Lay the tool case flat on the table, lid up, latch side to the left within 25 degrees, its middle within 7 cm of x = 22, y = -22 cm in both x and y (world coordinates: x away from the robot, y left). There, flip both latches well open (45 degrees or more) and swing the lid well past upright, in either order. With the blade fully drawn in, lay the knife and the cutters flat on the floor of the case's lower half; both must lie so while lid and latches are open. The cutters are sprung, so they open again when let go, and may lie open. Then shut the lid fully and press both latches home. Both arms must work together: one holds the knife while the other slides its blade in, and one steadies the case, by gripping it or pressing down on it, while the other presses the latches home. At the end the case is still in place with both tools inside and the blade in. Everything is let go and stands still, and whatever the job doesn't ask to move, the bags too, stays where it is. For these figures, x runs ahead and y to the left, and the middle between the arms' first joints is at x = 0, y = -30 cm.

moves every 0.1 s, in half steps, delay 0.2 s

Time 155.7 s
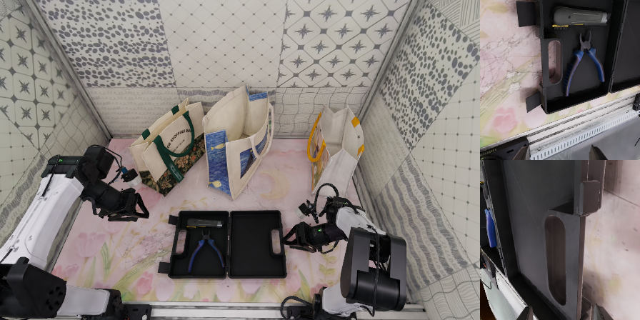C551 R533707327425566504566575498043 L424670333546589499589454499043

R482522499 L560488500
R472528500500498498500 L582480501
R470526506 L587474507504494500500
R473520512504502496500 L583472513504488500500
R475518514504504496500 L583476515504486500500
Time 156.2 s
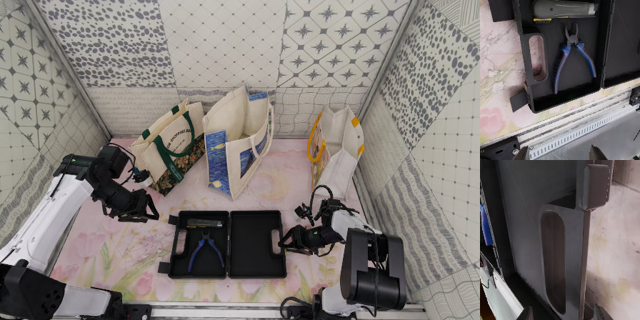C551 R529711325426567501567574499043 L435668331547588495588453495043

R481494513504504494500 L583478517502486500500
R489472515504504492500 L583480519500486502500
R491452513504504492500 L585482521500486502500
R485432513501504490500 L557488521502486502500
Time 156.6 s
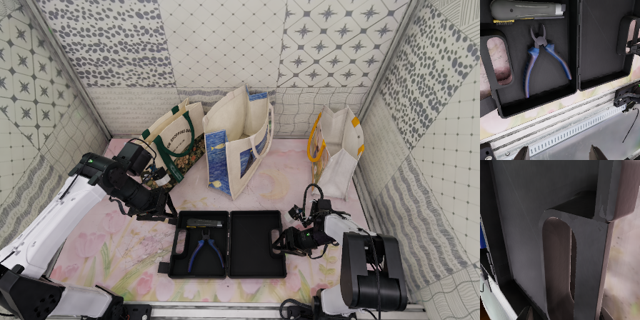C551 R525711325428570502570572499044 L451664330548588496588452495043

R479418513501502488500 L527496520502486502500
R473412512499502486500 L505500520502488504500
R471414510497504486500 L499500518502490504500
R468420506497504484500 L501500516502494504500
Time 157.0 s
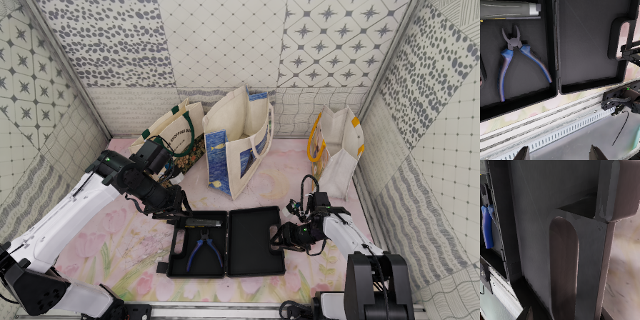C551 R522701326432573503573568501044 L457663330548588496588452497043

R464424506497506484500 L501502516502494502500
R460428504497506482500 L501502512
R456430507497508482500 L500502508
R452436509497508482500 L500500506
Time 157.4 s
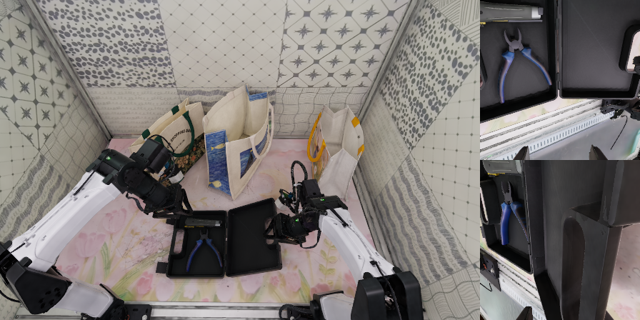C551 R515689326437578501578563502044 L457663331547588498588453499043

R451440511499510480500
R447450513499510480500
R445456515499512478500
R441464520499512478500
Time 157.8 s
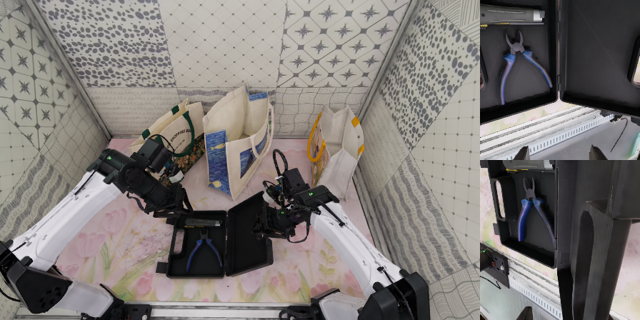C551 R506679325443582500582557503044 L457663332547588498589453500043

R437468520501512478500
R433474520501512478500
R431478520503512480500
R429484520503510480500
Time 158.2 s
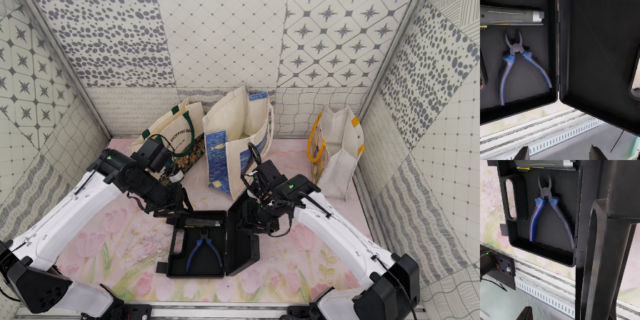C551 R495673325450587499587550502044 L457663332547588499588453500043

R427490520505510480500
R425498521505510480500
R423502521505510480500
R463506520505510484500
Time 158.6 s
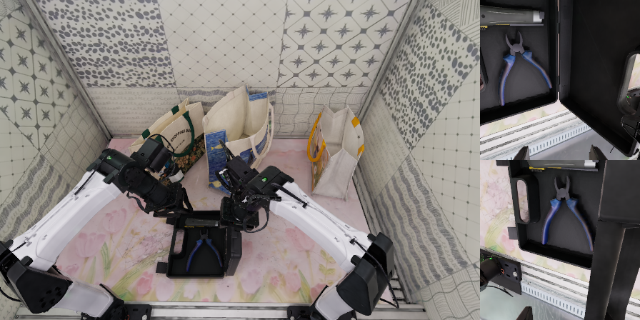C551 R480670325458591499591542502044 L457663332547588499588453500043

R503508520505510488500
R539496518505508490500
R549482513506508492500
R559456512508506494500
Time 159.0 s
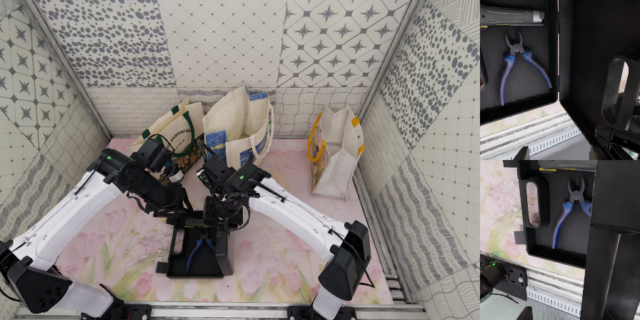C551 R477670326462592499592538500044 L457663332547588499588453500043

R561434510508504496500
R573438514510502497500
R585454513510500497500
R591476507508498496500
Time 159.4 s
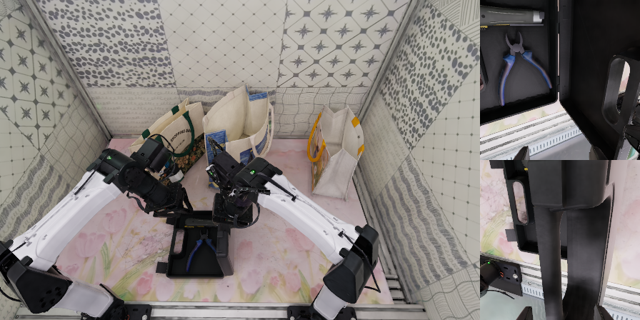C551 R485664326463593500593537497044 L457663332547588499588453500043

R566490504506496496500
R554500503504494494500
R544504505504494496500
R547504509506496496500
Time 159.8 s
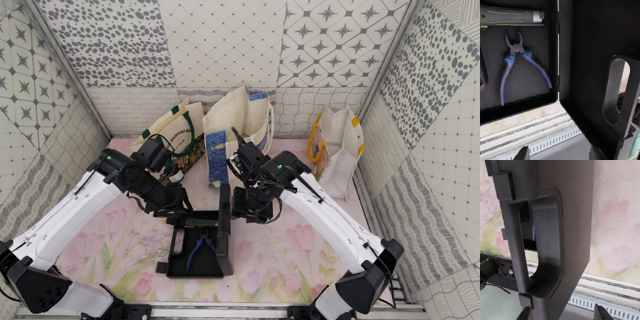C551 R496660326462593501593538497044 L457663332547588499588453500043

R543500507508496498500
R537498508508496498500
R531498508506496498500
R527500510506498496500
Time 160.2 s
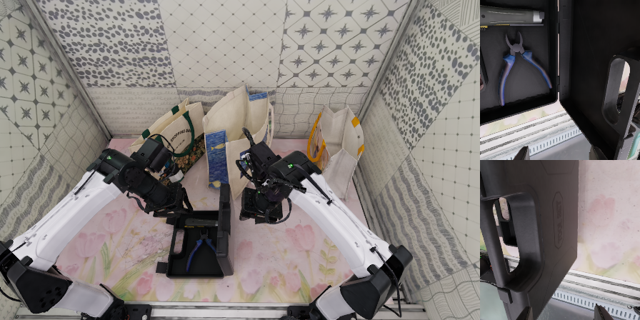C551 R502660326463593501593537497044 L457663332547588499588453500043

R525502511506498496500
R525502509506498496500
R525500509506498498500
R521500509506498498500
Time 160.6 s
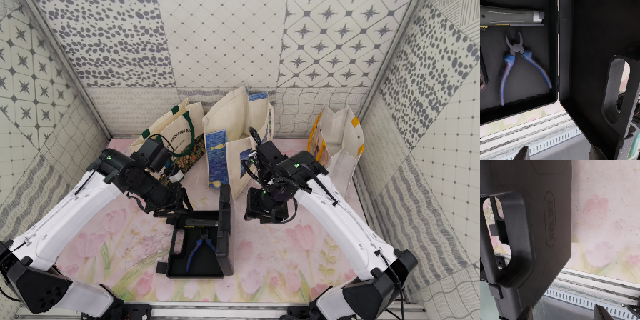C551 R505661326463593500593537498044 L457663332547588499588453500043

R515500509506498498500
R509500509506498496500
R509500509506500496500
R509500509506500496500
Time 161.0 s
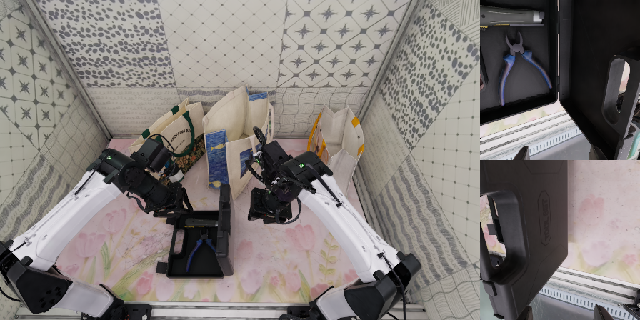C551 R506660326462593500593538498044 L457663332547588499588453500043

R507500510506500496500
R507500510506500496500
R507500510
R504500508
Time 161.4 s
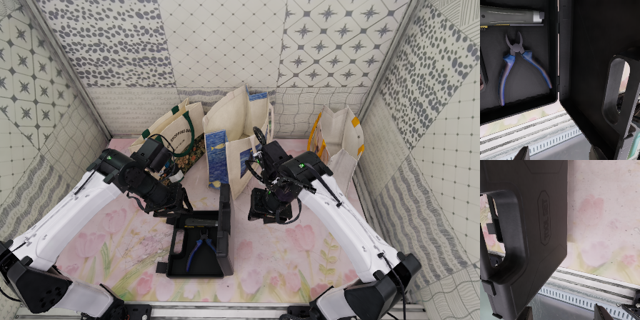C551 R507661326463593501593537499044 L457663332547588499588453500043

R502498506
R498498504
R498498502
R498498502
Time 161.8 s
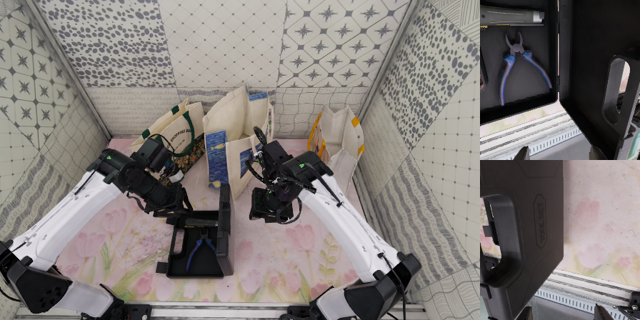C551 R507661327464593502593536499044 L457663332547588499588453500043

R496498502
R496498502
R498496502
R498498502
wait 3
R500500500500500500460 L528500500
R500500500500500500460 L556498499
R500500500498500500478 L580498501
L590500503
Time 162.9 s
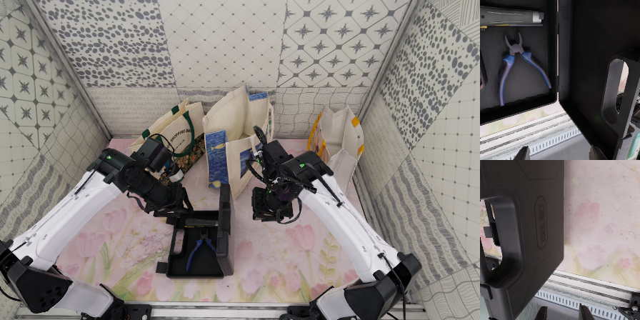C551 R507660327464593502593536500000 L459662332547588498588453500043

L587502509502494504500
L585502511504492506500
L555504511504492506500
R500504498 L527506508502492504500
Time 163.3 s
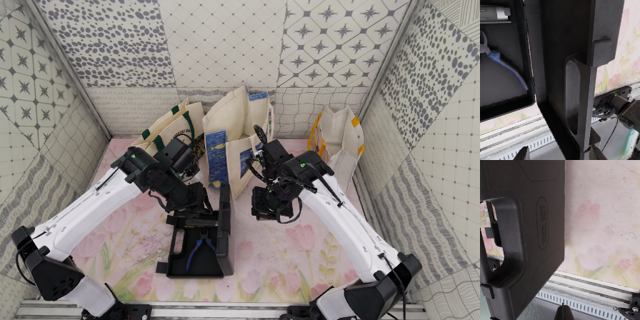C551 R507660327464593503593536500000 L474662331548588496588452497043

L514526507502492504500
L520546507502494504500
L528566506502494504500
L532574504502496506500
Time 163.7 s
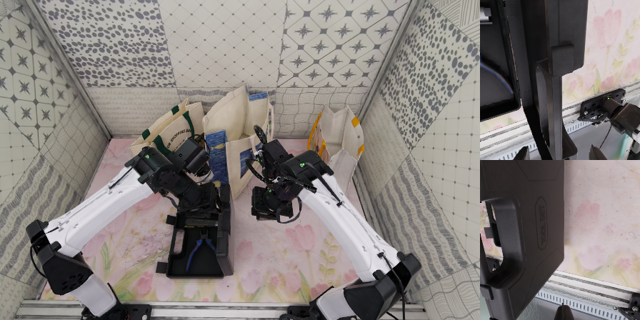C551 R507660327464593502593536499000 L480665332548588497588452499043

L502556506504496496500
L469538510505496488500
L440526506507498482500
L430502506510500473500
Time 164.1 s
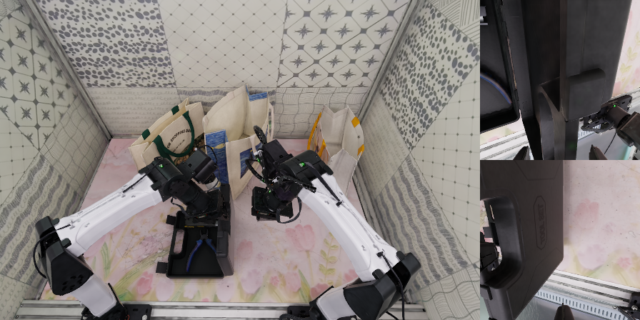C551 R508661327464593502593536499000 L480675331547588495588453501043

L432502502510504467500
L436510500508506465500
L442522496508508463500
L446526495508510463500
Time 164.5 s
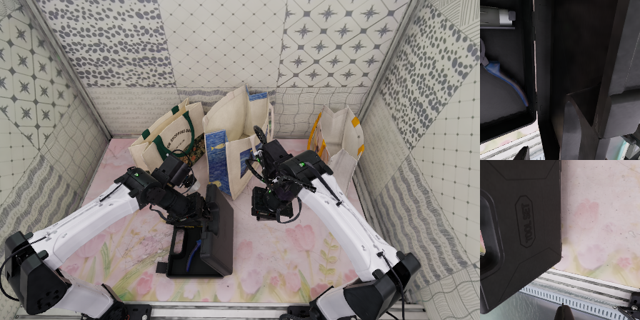C551 R508661327464593502593536499000 L466676333558581499581442505043

L451530493510512463500
L456532495510512463500
L461538492512512463500
L463542490512512463500
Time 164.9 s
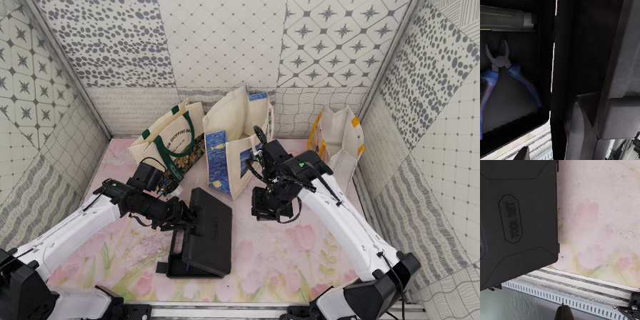C551 R508661327464593502593536499000 L455683333570572500571430508043

L469544490512514463500
L471546492514514465500
L479544491512512467500
L483544491512512469500
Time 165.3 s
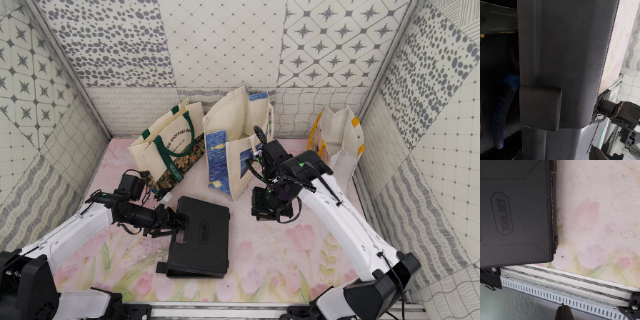C551 R507660327464593502593536499000 L446693333580559501559420507043

L489538491512510471500
L491534491510510473500
R476518503506494498500 L495528490511508475500
R454538505510486495500 L497524490509508477500
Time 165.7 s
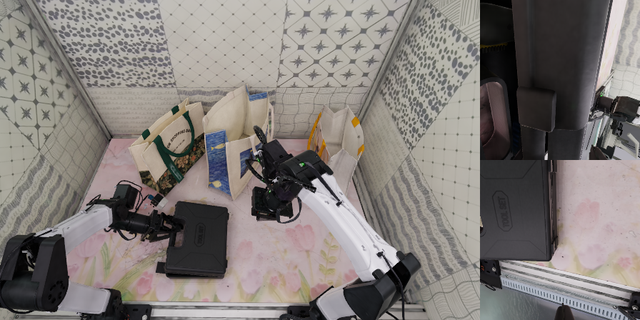C551 R507660327464593502593536499000 L443699333586552501551414504043

R436556510514480493500 L499522488507506480500
R433568514515480491500 L499522488507506482500
R431568524517482491500 L499522486505504482500
R433564526522484493500 L499522486505504482500
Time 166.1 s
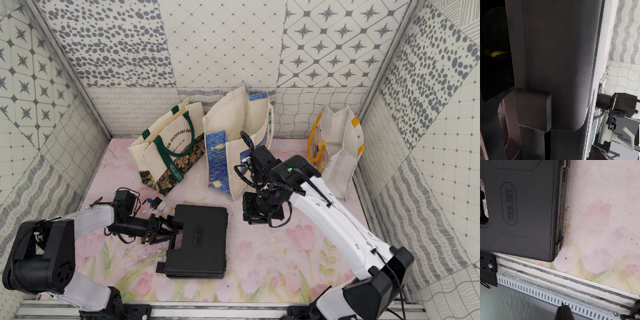C551 R499666326465594500593535511000 L441704334589546500546411502043

R431562526522484493500 L491514487503504484500
R431564524524482493500 L483504485503504488500
R431562526524482493500 L479496485501502490500
R431564524524480493500 L471490484500504494500
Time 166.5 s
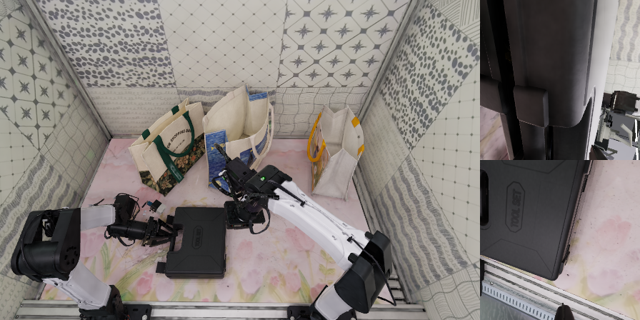C551 R488676327468595503592530523000 L439708334591540501540409500043

R431564524524480493500 L469486482498504494500
R437562524522480493500 L469484480496506496500
R455546521518486493500 L480488473494506496500
R463540518518488493500 L484490471492508498500
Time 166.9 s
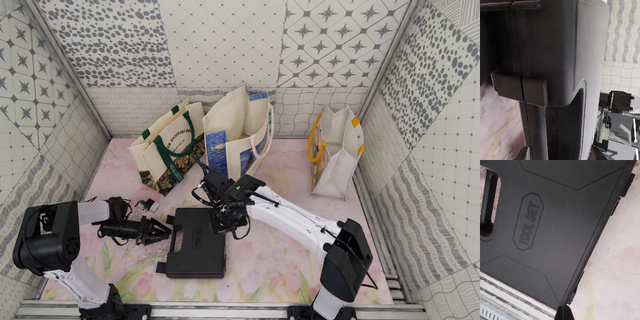C551 R477685329471595506590525537000 L433706336592539504539408498043

R467530516516490495500 L484490471490508499500
R467526516516490497500 L482488473490506499500
R469524516514492497500 L484488473490506499500
R473518516514492497500 L490490471490506499500
